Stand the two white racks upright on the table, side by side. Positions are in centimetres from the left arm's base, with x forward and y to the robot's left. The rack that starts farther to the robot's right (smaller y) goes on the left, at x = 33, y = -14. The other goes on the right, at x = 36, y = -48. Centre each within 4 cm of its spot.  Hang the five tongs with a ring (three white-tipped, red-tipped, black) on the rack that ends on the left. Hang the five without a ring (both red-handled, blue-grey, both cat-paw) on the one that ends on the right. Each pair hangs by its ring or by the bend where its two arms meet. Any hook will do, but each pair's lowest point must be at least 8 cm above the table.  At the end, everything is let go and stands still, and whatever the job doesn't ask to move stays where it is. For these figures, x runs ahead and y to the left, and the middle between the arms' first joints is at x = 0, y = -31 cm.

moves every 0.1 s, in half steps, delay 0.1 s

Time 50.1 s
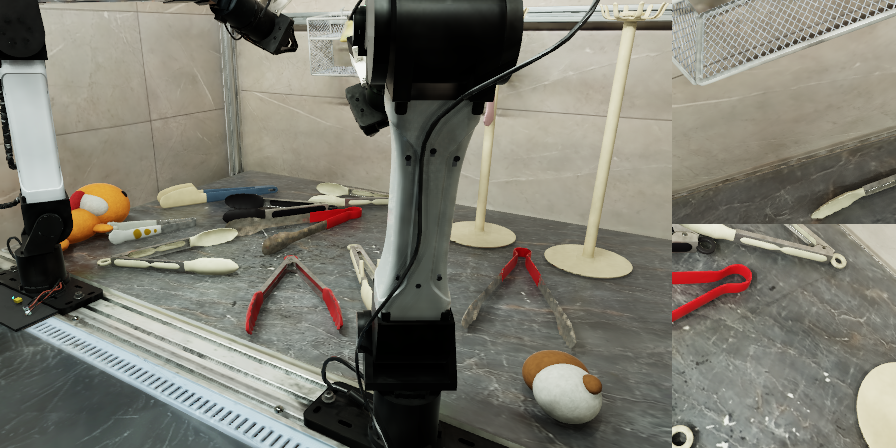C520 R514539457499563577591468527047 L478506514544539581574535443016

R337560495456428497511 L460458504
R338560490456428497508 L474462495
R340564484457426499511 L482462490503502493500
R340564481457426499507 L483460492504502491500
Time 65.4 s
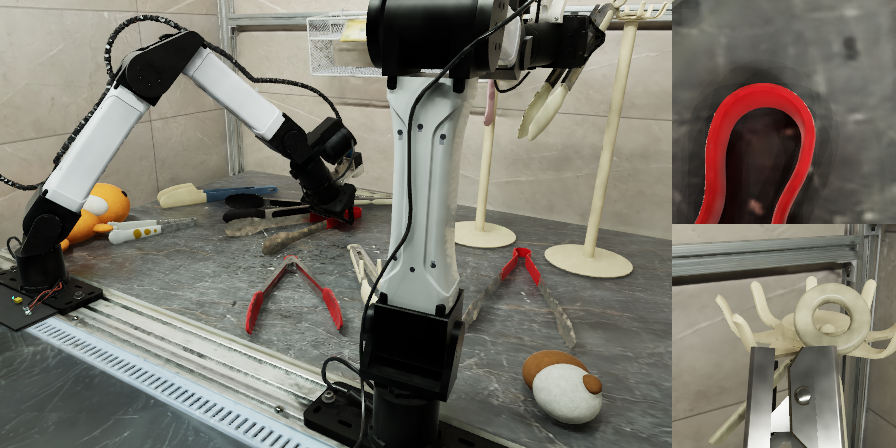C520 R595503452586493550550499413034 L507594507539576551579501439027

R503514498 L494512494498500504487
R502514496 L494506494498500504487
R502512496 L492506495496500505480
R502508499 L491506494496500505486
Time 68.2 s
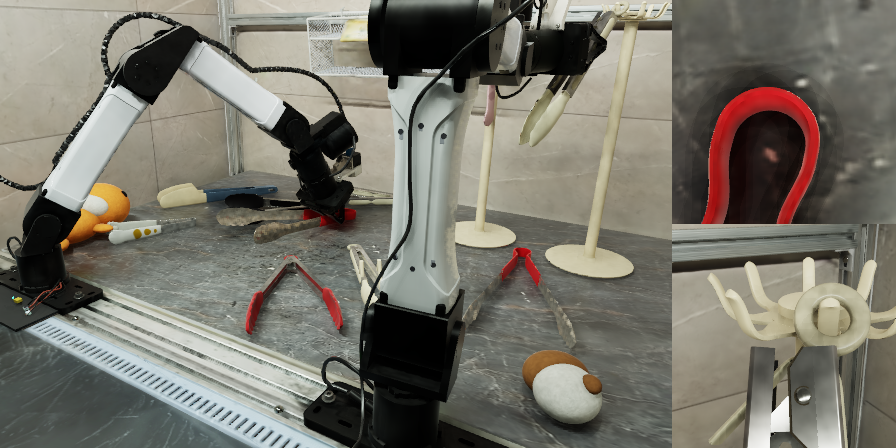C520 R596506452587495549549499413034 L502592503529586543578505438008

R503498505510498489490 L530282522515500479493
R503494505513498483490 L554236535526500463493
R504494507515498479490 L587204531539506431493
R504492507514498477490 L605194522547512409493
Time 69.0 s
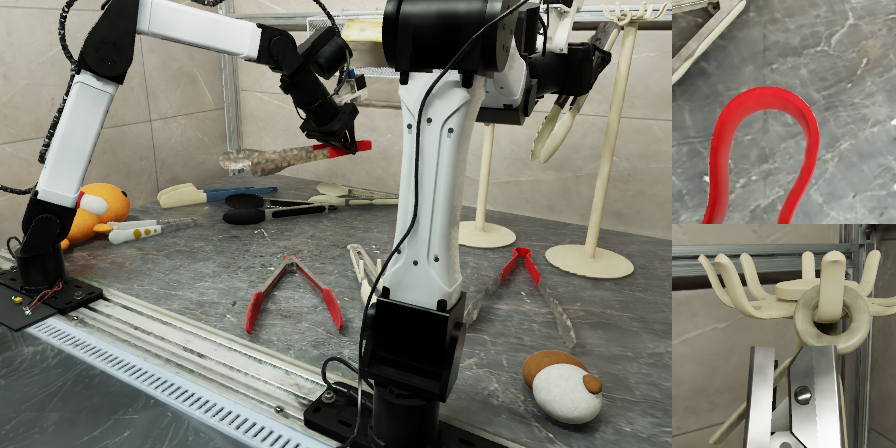C520 R600510454585480548549501413034 L512552495557571541568486428008

R503504505505498485490 L601188480555524376493
R499504503501498490490 L590176477556524374493
R496504500497500495534 L575176477552522376493
R495504503496498498534 L558180476552520379493
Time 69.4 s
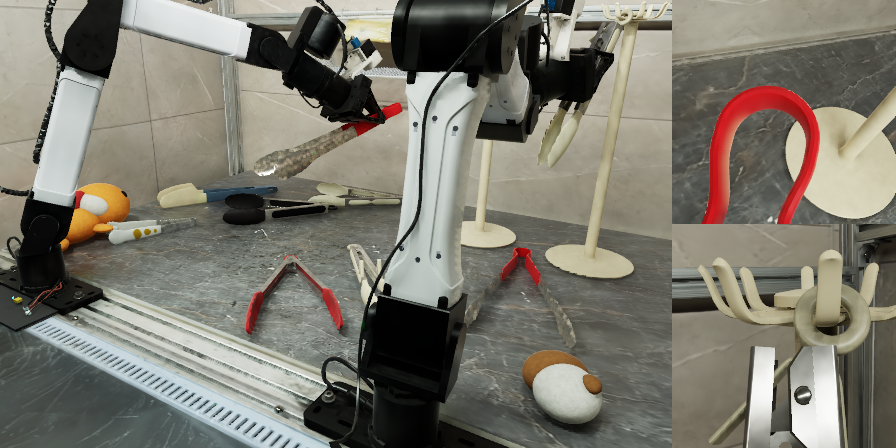C520 R601510454584474547549501413040 L526534490582543537551473418008

R495506503496498498528 L545196477549518385493
R494508506 L537214477546516389493
R494510506494498499500 L547250480542510401493
R494510506 L558282483539506410493
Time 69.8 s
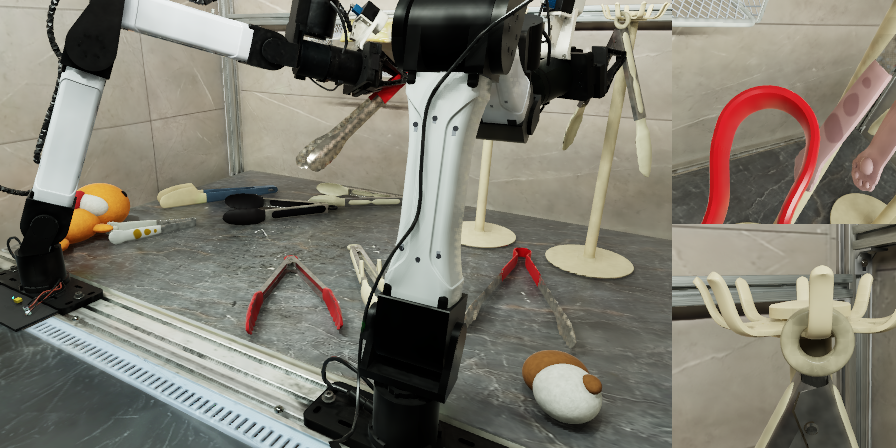C520 R601509454584472547549501413067 L536518487594514530533468411008

R479510492497500499500 L556312489533502423493
R464506475500504500500 L545332493529500433493
R439510458 L527334498527496437493
R419496445507504500500 L514330500528494438493
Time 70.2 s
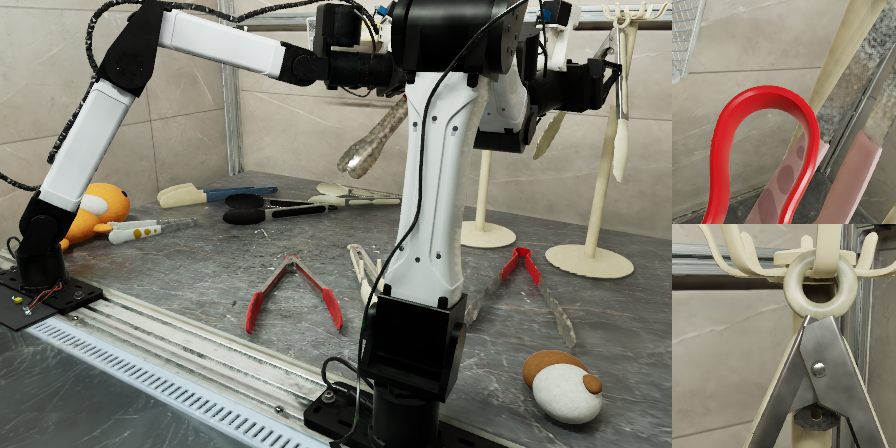C520 R597516453584477548549496413067 L549519486596506526527468409008

R427522446506508506500 L503324498526494439493
R451558455501510513500 L496322498526494439493
R489608474490514522500 L486322500524492440493
R512638485484514527500 L478324499524492440493
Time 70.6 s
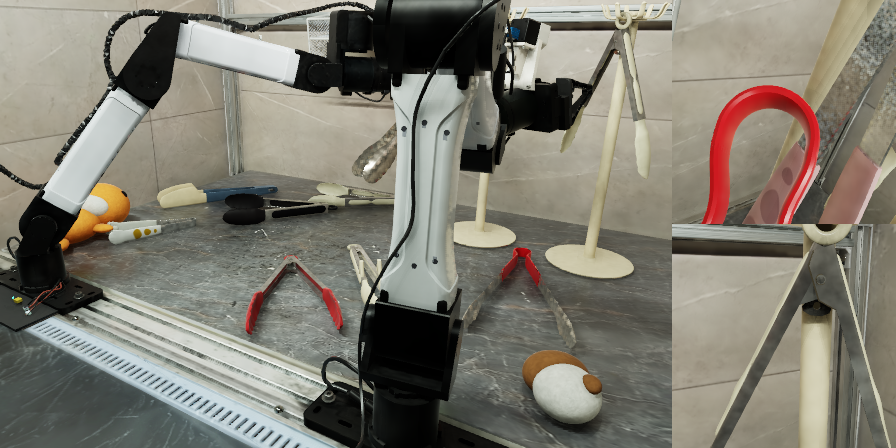C520 R587525447586482548548495413067 L554519485597504525525468408008

R516644495485510526500 L474326500524492443493
R510650496485504526500 L474326500524492443493
R517632501491496524496 L474326500524492443493
R526610508502490522500 L474326500524492443493
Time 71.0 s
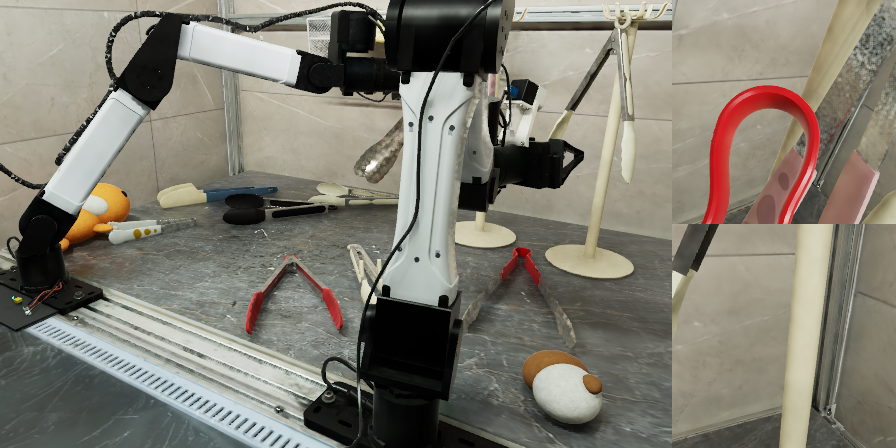C520 R588551447588501548548489413066 L554518485597503525525469408008

R538588516508490521500 L474336500522492444493
R545578519512490519500 L475360501519492451493
R546556525513494513500 L477386500515494460493
R548534532515496509500 L478406499512496467493
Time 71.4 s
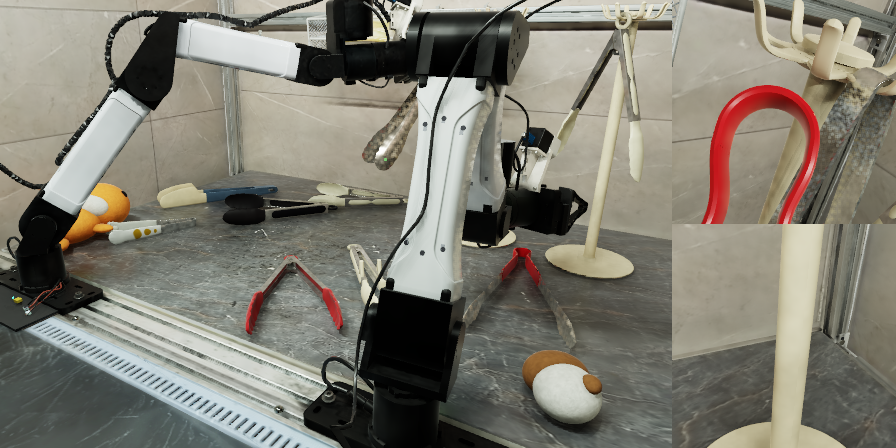C520 R595568447586512550551492415064 L553508486596491527524471407008

R546514533517500504500 L479418497512498469493
R543506528516502499500 L482430494509500473493
R536504520513502499500 L484440493508500479493
R530504514511504498500 L487454494504502483493
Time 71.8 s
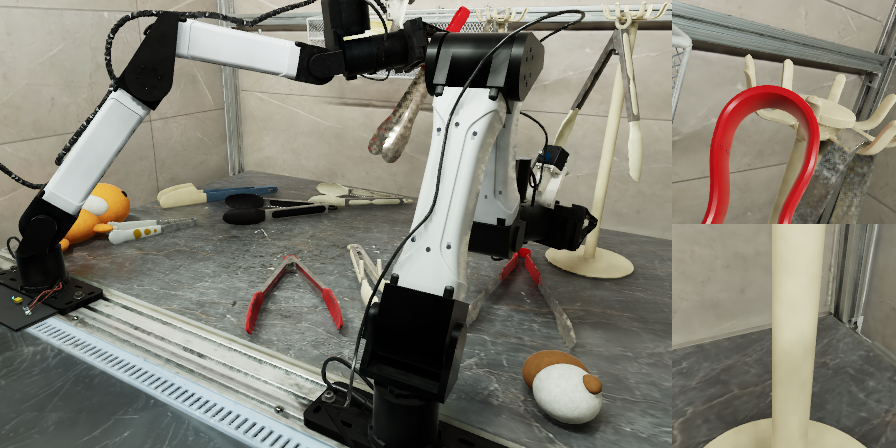C520 R601573451585512551552495415064 L553502486594483528522472407008

R521494511509504499500 L488466496503502489493
R515488509509504499500 L491476496502502492493
R510486505509502499500 L494488499
R509488504509502499500
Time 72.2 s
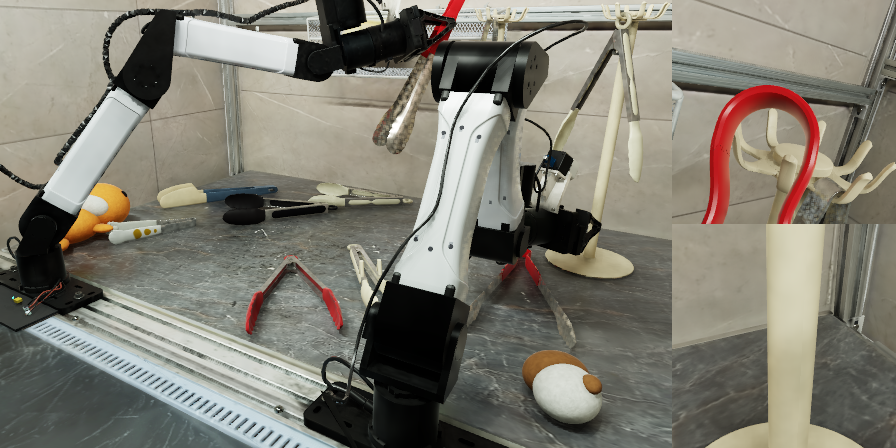C520 R602574452585511551552496414064 L551496485593475527521473406008

R509488504509502499500 L504514502
R509490504507504500500 L506518501497500507493
R509492504507504500500 L506518501497500507493
R506494501 L506518501497500507493
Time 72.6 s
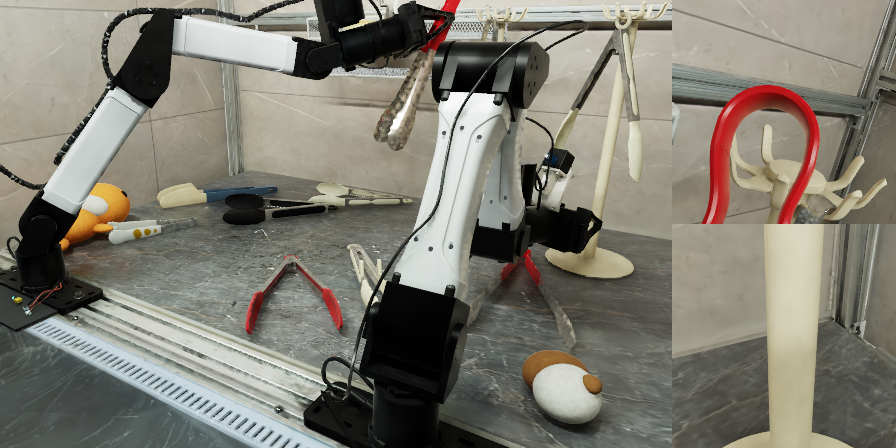C520 R603573453585509551551498414064 L551495485593475527520473406008

L506518501
L506514501
L504512502
L503508501
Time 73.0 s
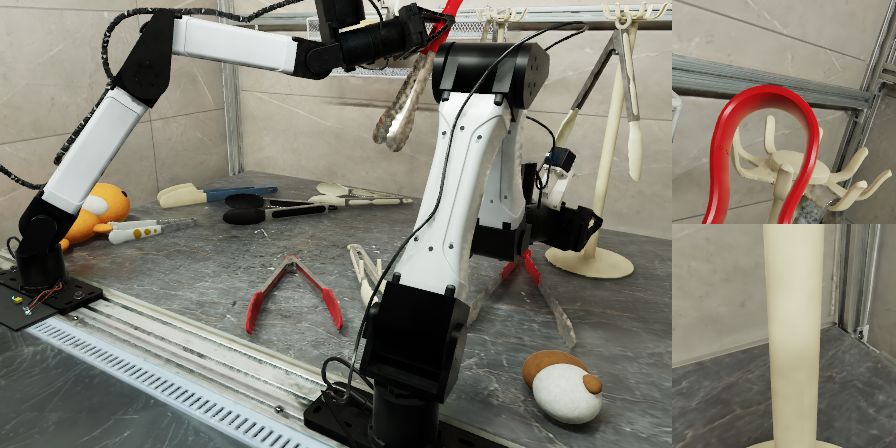C520 R603572453586509551551499414064 L551497485593477527521473406008

L503506501
L501504502
hold
hold
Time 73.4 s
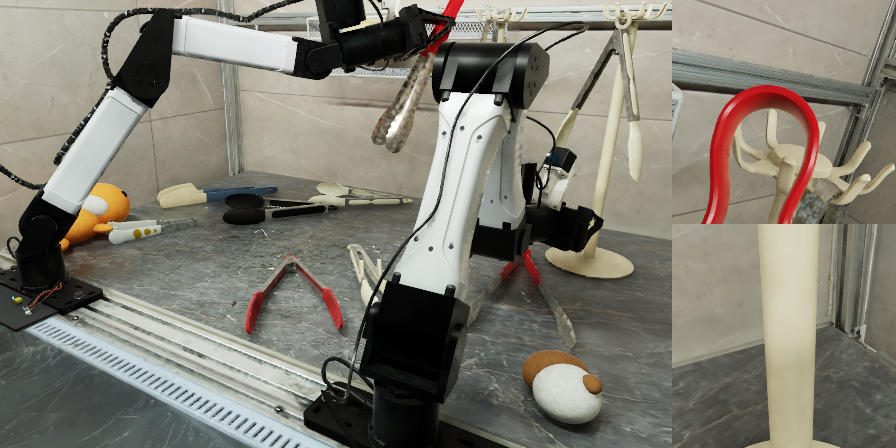C520 R603572453586509550551499414064 L551497486594478528521473406008

R514500508 L510504496
R527502514 L518506491499500503493
R540500522498498501494 L529506489
R542504526497496502494 L538506488
R536508527494496501490 L543518497499502503493
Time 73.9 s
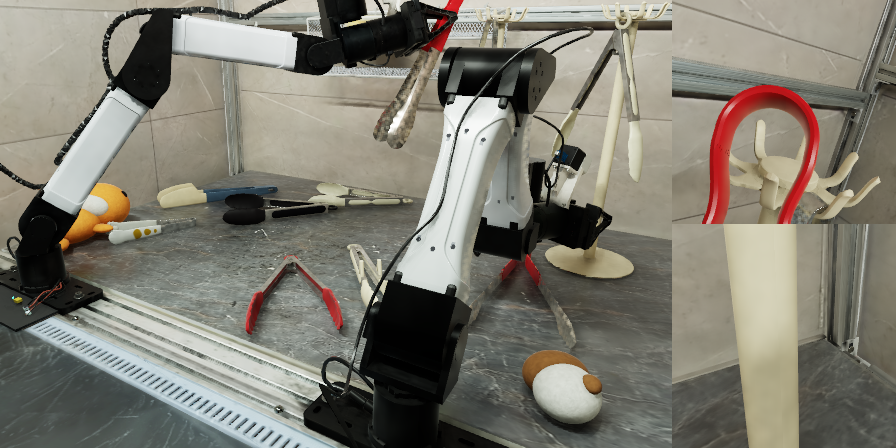C520 R610571454587506548548501412059 L552492483593475527520473406008

R530514529492494503493 L545534505
R522520524492494503490 L539544509500500507493
R518518522493494504493 L530542507
R515514517493494504500 L525540506500500504493
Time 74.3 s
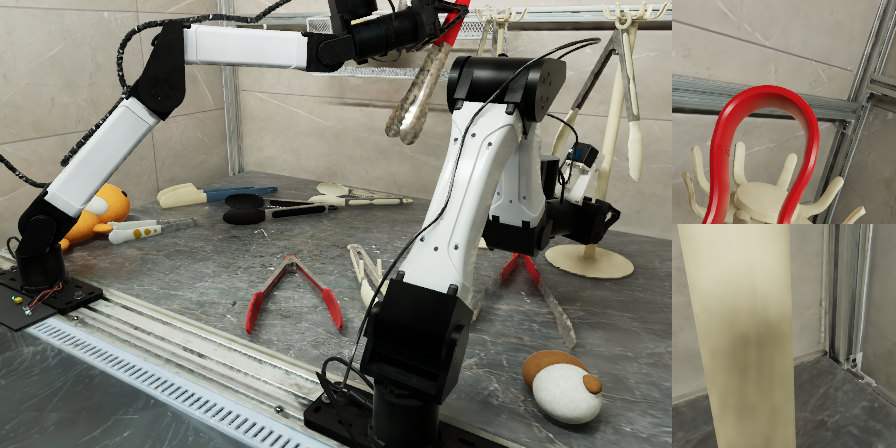C520 R615571457587506548548501412046 L556494484593476526519473406008

R512512516493494504500 L521534503
R506510513492494503500 L521532503
R500512512492496503500 L520534502
R496514509492496503500 L520534502
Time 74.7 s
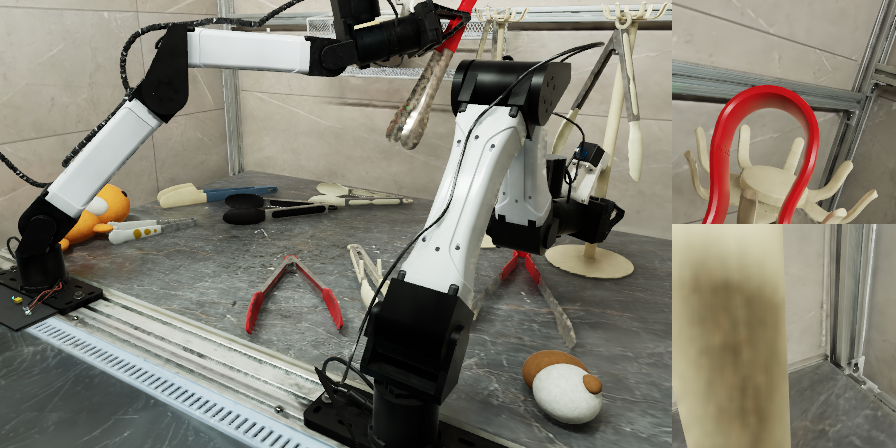C520 R617571458587507549549501413045 L557496484594477526520473406008

R496512509494496501500 L520532502
R495510508494496501500 L519530500
R495510508494496501500 L517526501
R495506508494496501481 L516522499
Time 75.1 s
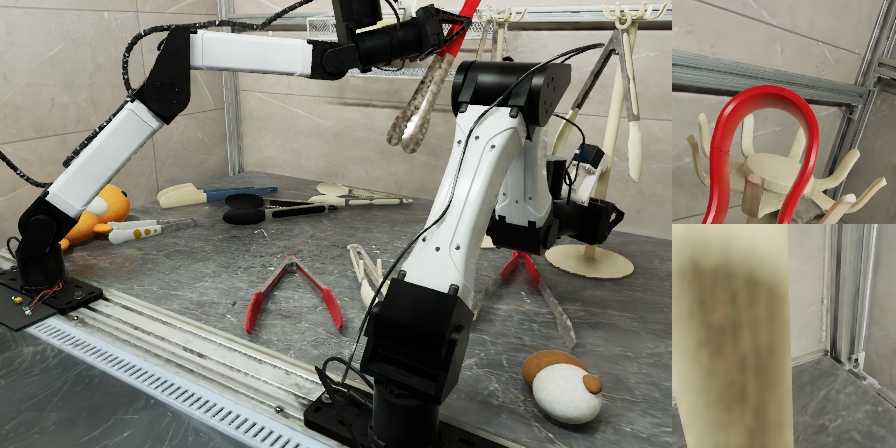C520 R617572459587508549549500413045 L558497484594478526520473406008

R497504507497496502481 L514520500
R498502504498498501490 L514520500
L514518500
L512518500
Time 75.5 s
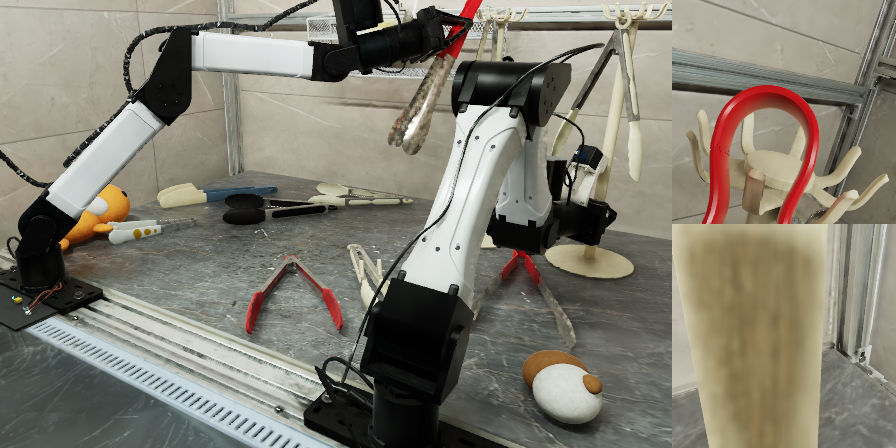C520 R617573459586509550550499414027 L559498484594477526520473406008

L506510499
R502498499500500500474
R502498499500500500474 L497490499
R502498496500502500485 L498492501
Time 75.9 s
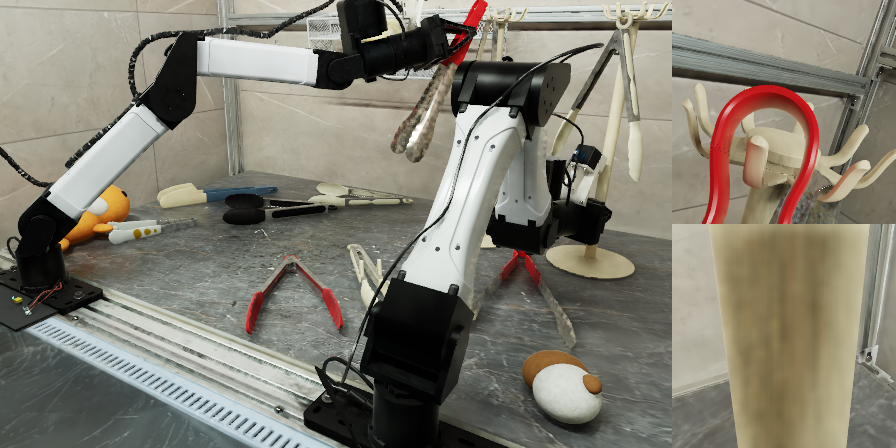C520 R616573460585510551552500414017 L560500484594477526519473406008

R501498497500502500485 L498496501
R501498497499502498485
hold
hold
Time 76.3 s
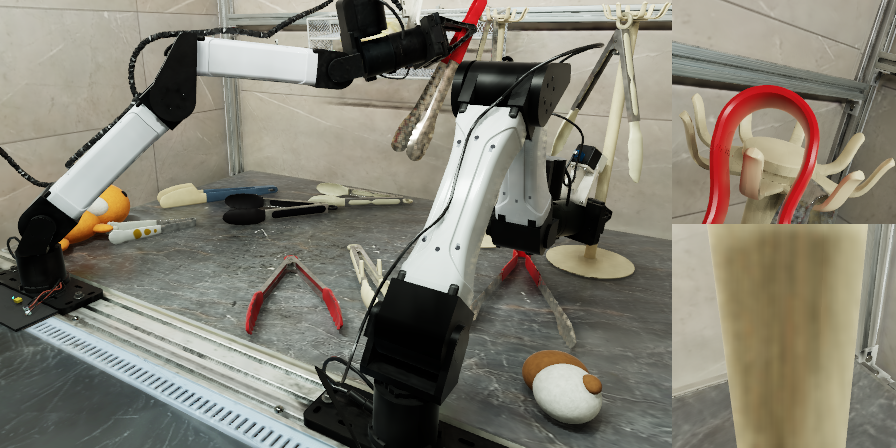C520 R616573460586509551551500414017 L560500484594477526519474406008

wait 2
R501498497
hold
R502498496
R502498496
R502498496
hold
L501502502
L501504502
L502508503
L505514504
L506512501501500497493
L506512499501502494493
L508518497505510485493
L509526499508516479493
L513540499510520475493
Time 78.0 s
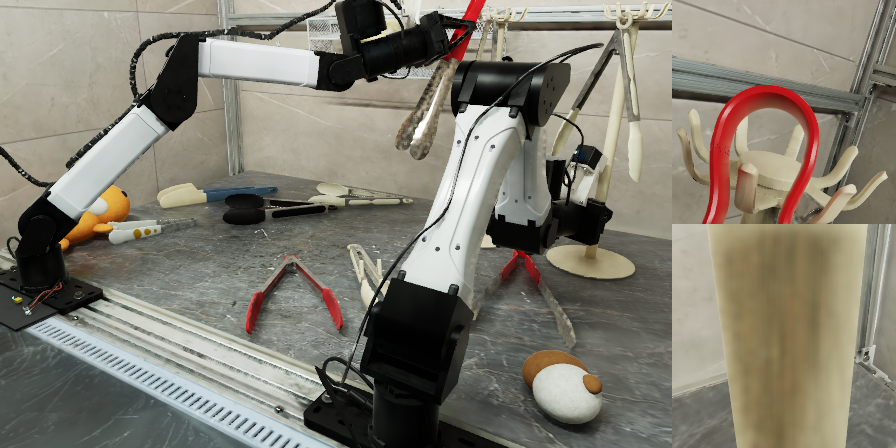C520 R616573460586509551551499414017 L560498484592469524516475405008

L514552503510522478493
L516558507509522480493
L515550509506520480493
L507524503506516482493
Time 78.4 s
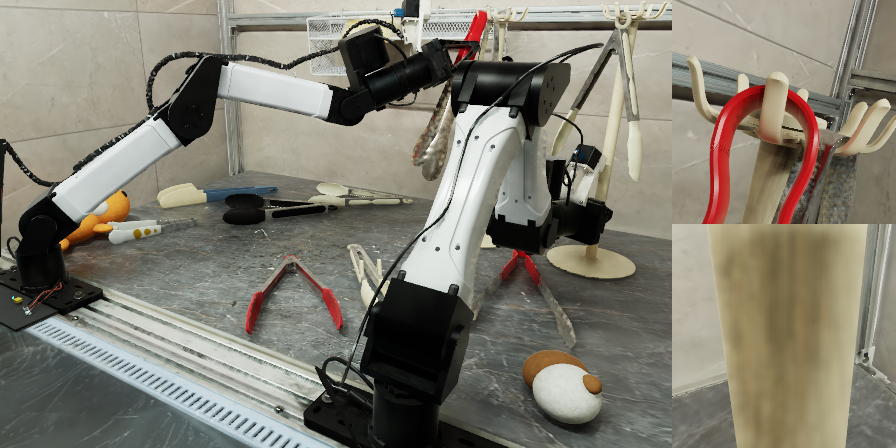C520 R616573460586509551551499414017 L563508486590460515507478403008

L502508496503512489493
L501506497501508497514
L501506497499506498510
L500508500497506499508
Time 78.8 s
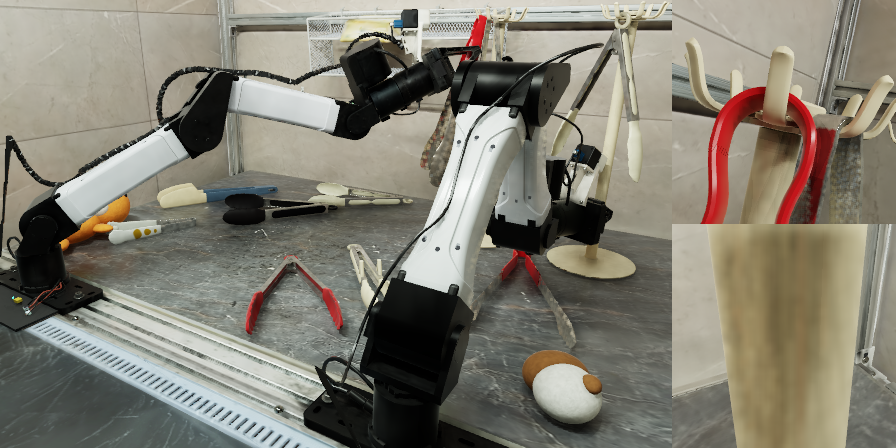C520 R616573460586509551551499414017 L563506485588454512503480402019

L504518502498506504500
L497516499498506501500
L489514497
L479518497500502500500
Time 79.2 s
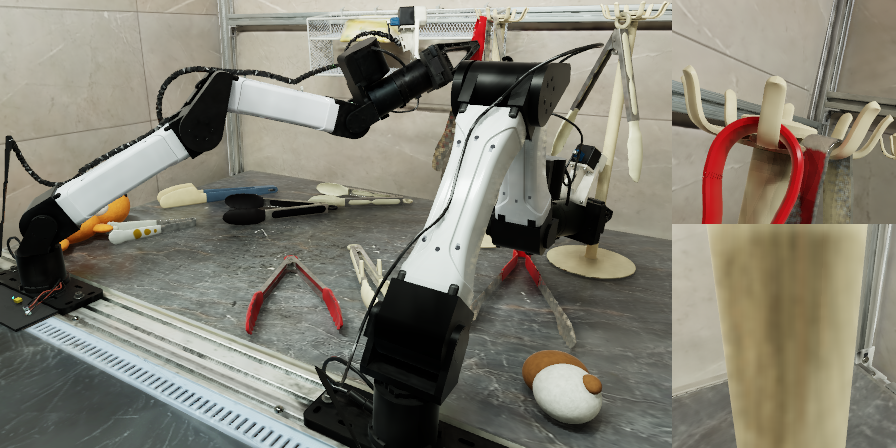C520 R616573460586509551551499414017 L562507485588453510501480402018

L466510495
L444482493503500498500
L424454491506500491500
L411472501512500504500
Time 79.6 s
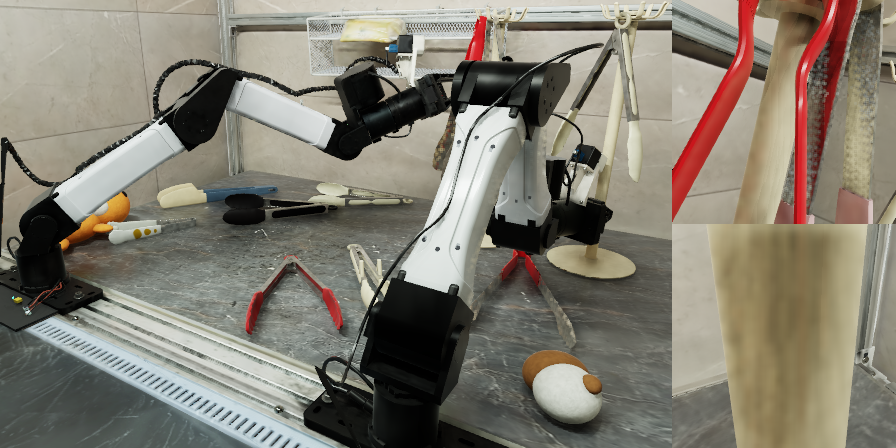C520 R616573460586509551551499414017 L559519485591460510501478402018

L411510513513500520500
L432570542515500547500
L455610563518502564500
L465634573519504576500
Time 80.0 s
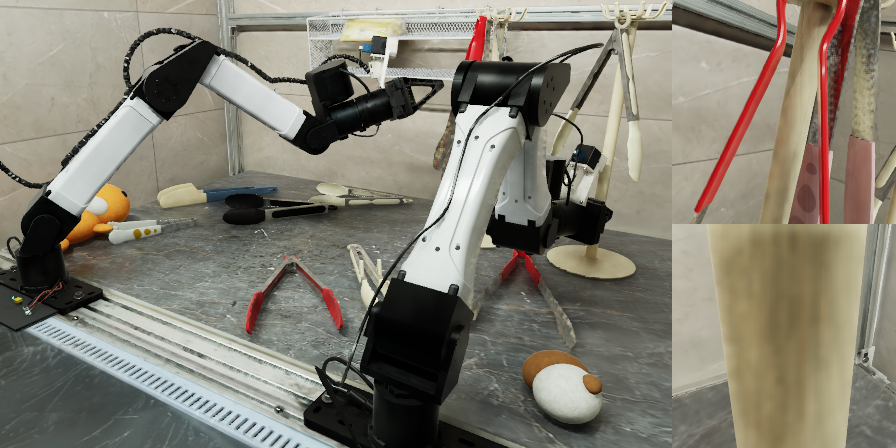C520 R616573460586509551551499414017 L547526491596474508504484401018

L464654572516506582500
L455656563517506581506
L447650559517506577506
L449638558521506572507
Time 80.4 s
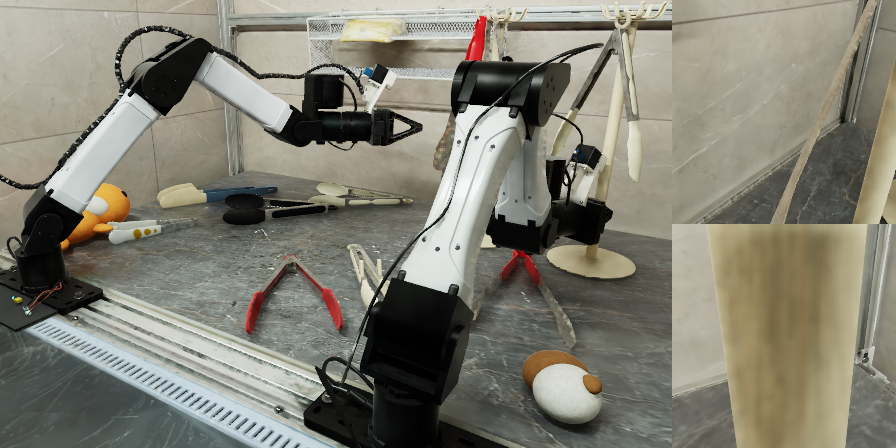C520 R616573460586509551551499414017 L540551507599515508509494401024

L451634561522504569500
L457636560519502566500
L455656556512502568500
L454652552504500563505
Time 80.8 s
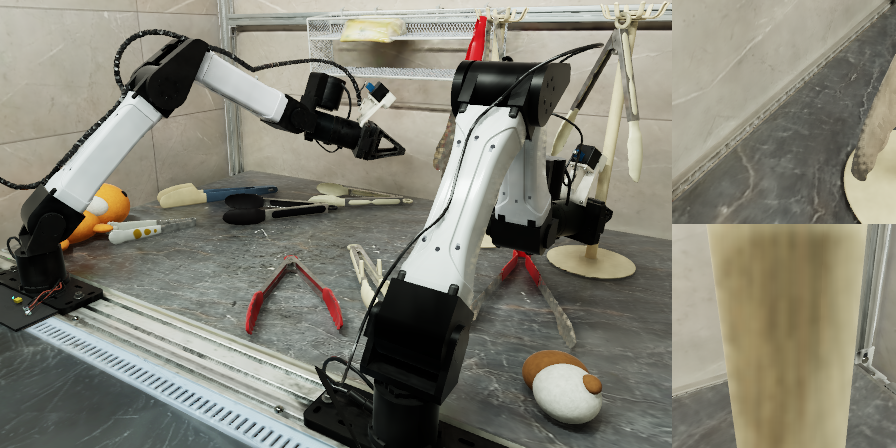C520 R616573460586509551551499414017 L535562517593536510508506401027

L454632552501498558505
L454600547500496549505
L456576543499494543500
L458562535497494537500
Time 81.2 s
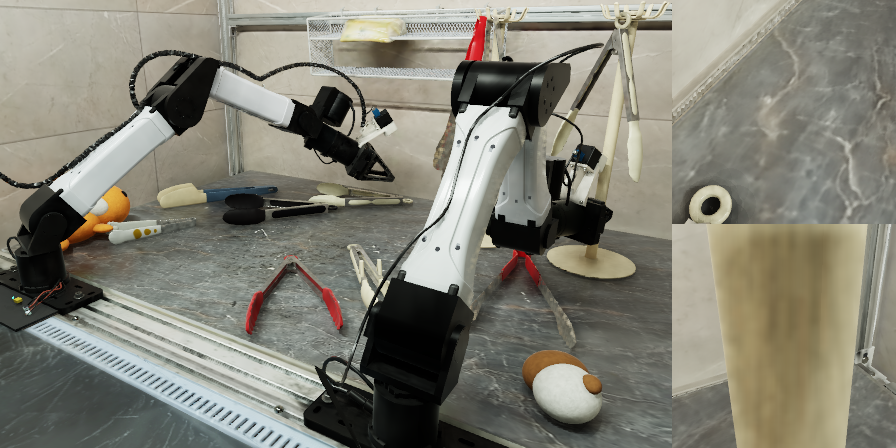C520 R616573460586509551551499414017 L531575526584554512509509401034

L461556531497494533500
L463554523495494529500
L467550518494494525500
L472542512495496519500
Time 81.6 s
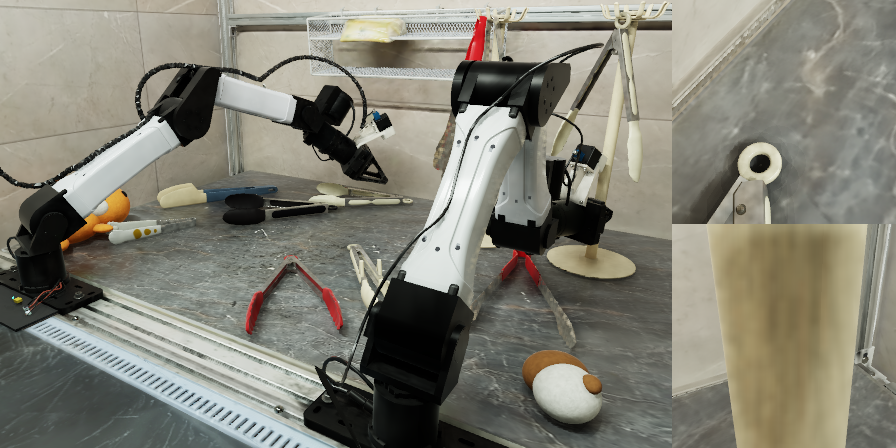C520 R616573460586509551551499414017 L528578532578560515511510401034

L477534509496496517500
L483528506497498514500
L485526502497498511500
L484528501497498511500
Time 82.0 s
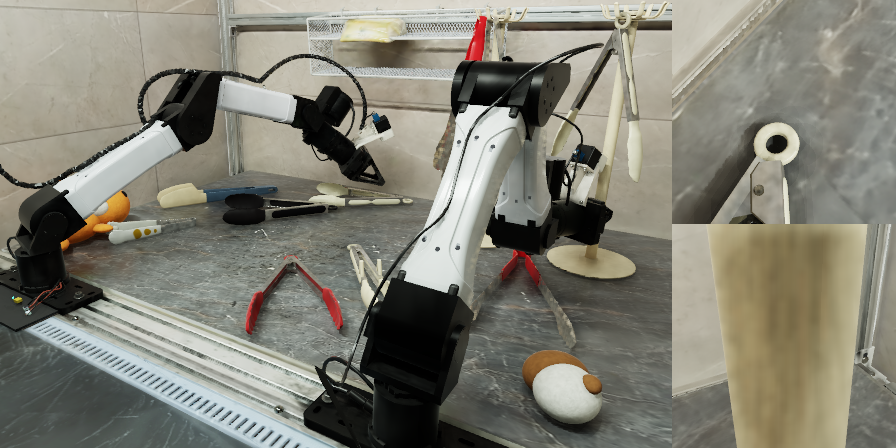C520 R616573460586509551551499414017 L528579533577562515512510401034

L483528499497498511500
L485528498497498511500
L485528498497498511500
L485526498496500509500
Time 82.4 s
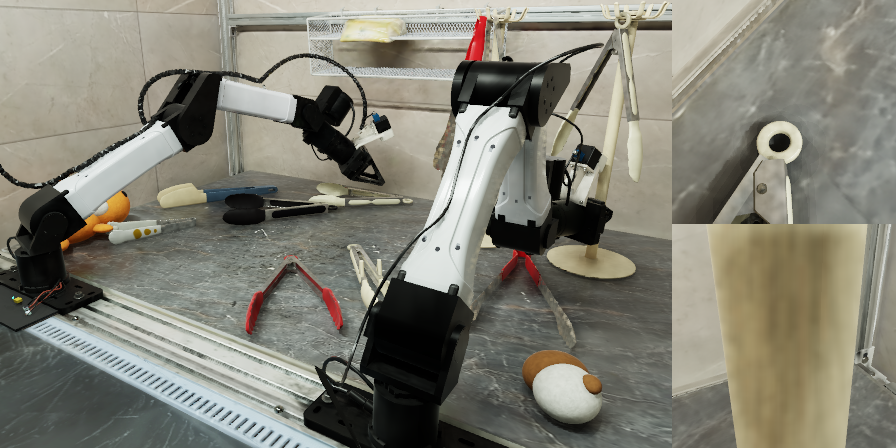C520 R616573460586509551551499414017 L527579534576563516512510401034

L489524497497500507500
L492520498497500507500
L495514496
L501504497
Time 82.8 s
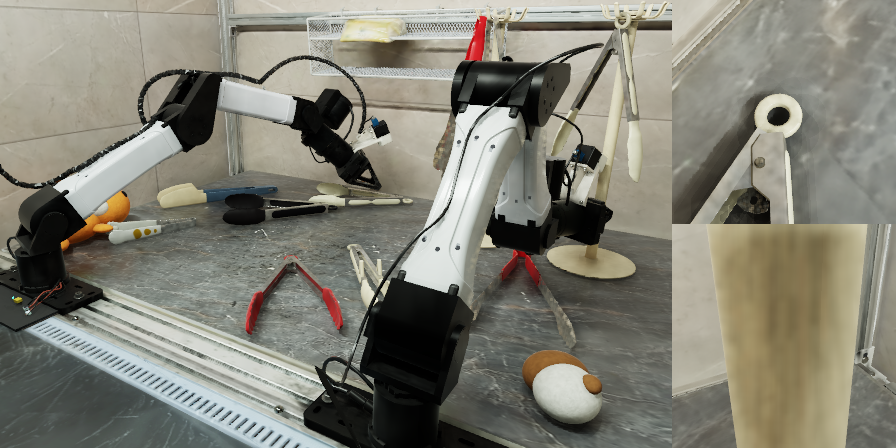C520 R616573460586509551551499414017 L525582533573566515512509401034

L503498498
L504496500
L504494500
L504494500
L504494500
L504494500
L504494500
L504494500
L503494501
L508498505
L512504509501498497500
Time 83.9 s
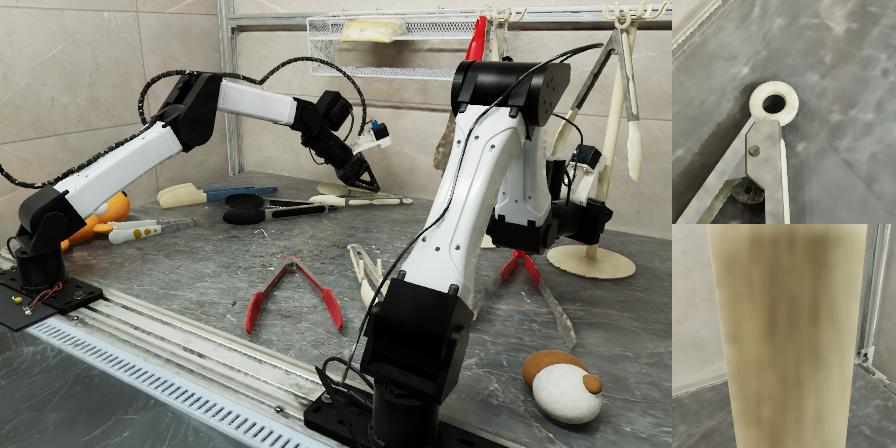C520 R616573460586509551551499414017 L525583533573566515512509401034

L515520509
L510540505
L508548505
L505546504
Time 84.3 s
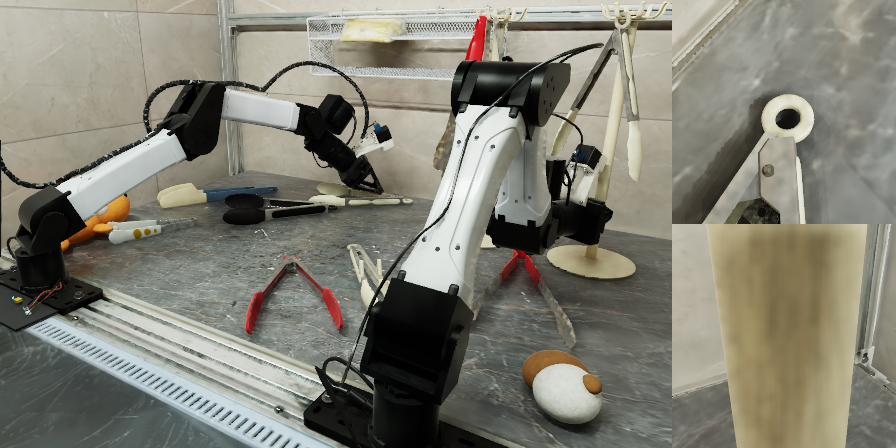C520 R616573460586509551551499414017 L527587535573566515512510401034

L506534506
L507522507
L506518506
L505520504
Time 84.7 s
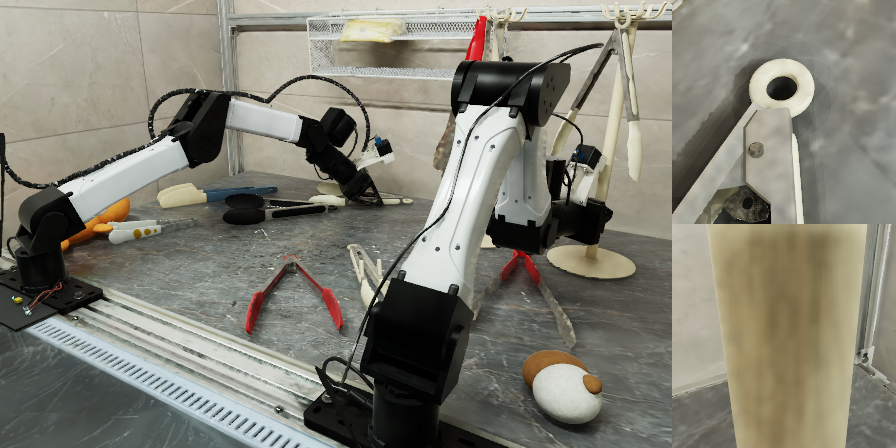C520 R616573460586509551551499414017 L527593536573566515512509401034

L502520503
L499524503
L497524499
L496522498
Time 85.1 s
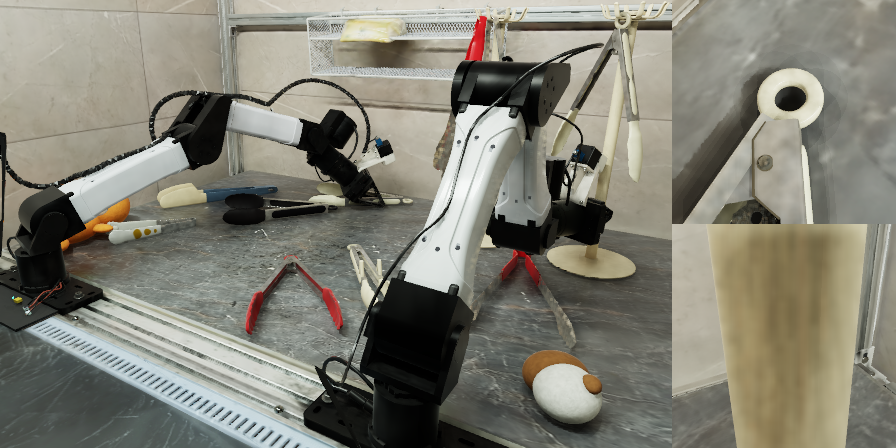C520 R616573460586509551551499414017 L528593536574565516512511401034

L495520496
L495520496
L495520496
L494520494495496503500
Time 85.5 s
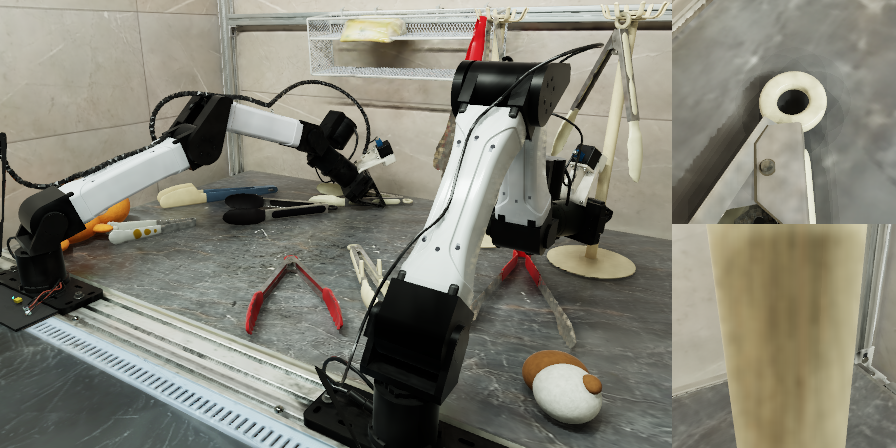C520 R616573460586509551551499414017 L529593537575564517512511401034

L491520494496496505500
L489520493495496508500
L488516491494498509484
L488512491494498509484
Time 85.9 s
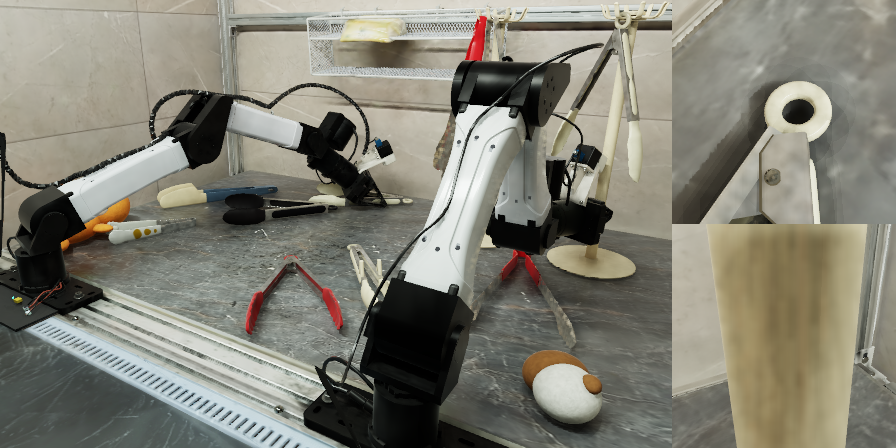C520 R616573460586509551551499414017 L529593537577562517513511401027

L488510496495498508474
L489510497496498509482
L489510497498498508487
L490508499500498507487
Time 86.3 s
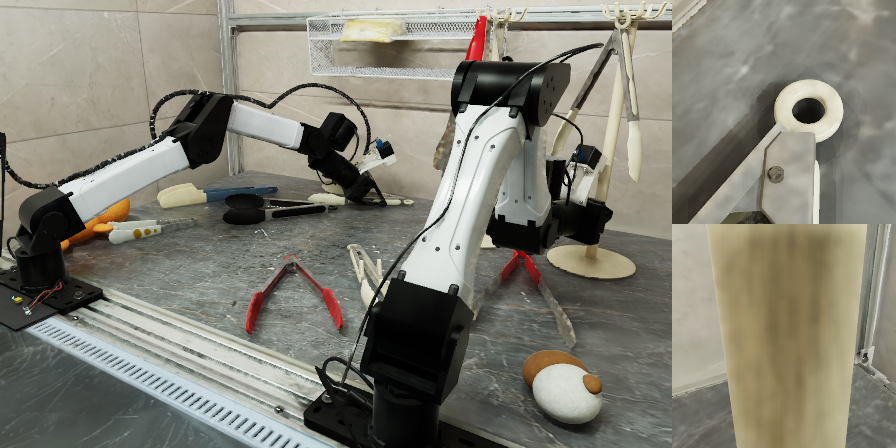C520 R616573460586509551551499414017 L530593536576563516513510401014

L490508499499498506487
L490510499500498507490
L490510499500498507490
L490508499499498506490
L490508499499498506490
L492508498499500506490
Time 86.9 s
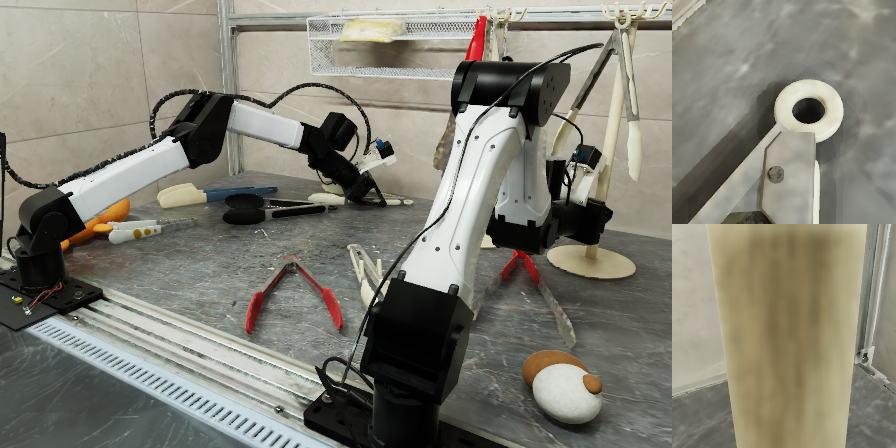C520 R616573460586509551551499414017 L529593536576563517513510401014

L493508500
L493508500
L494508499
L494508499
L494508499
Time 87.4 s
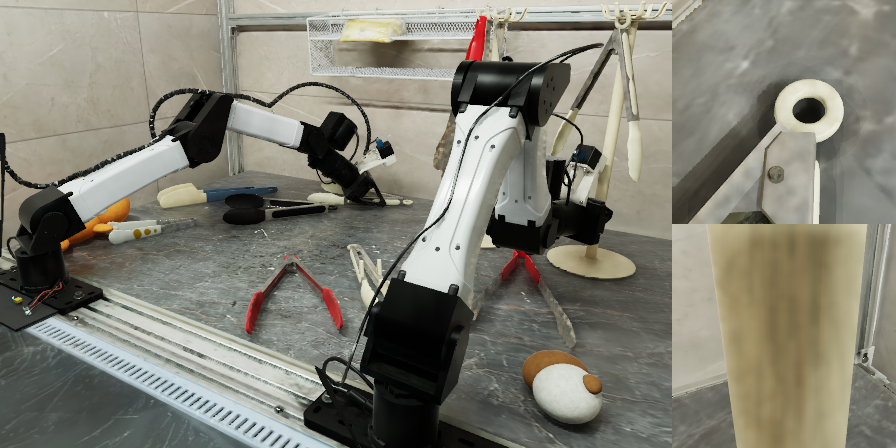C520 R616573460586509551551499414017 L529593536575564517513510401014

L496508500
L497508499
L497508499
L498508501
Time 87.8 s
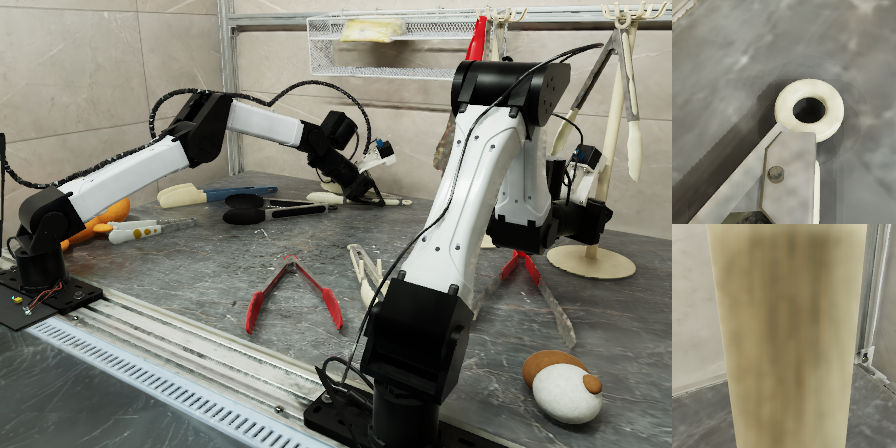C520 R616573460586509551551499414017 L529593535574565516513511401014

L498508501
L500508500
L500508500
L500508500
L500508500
L500508500
R502448503515500491490 L500484500502504496490
R504396507530500479490 L501460502505508492490
R502348503545500470490 L477436505506514487490
R501298502560500460490 L459410509507520481490
R498268497568500453490 L422390511508524479490
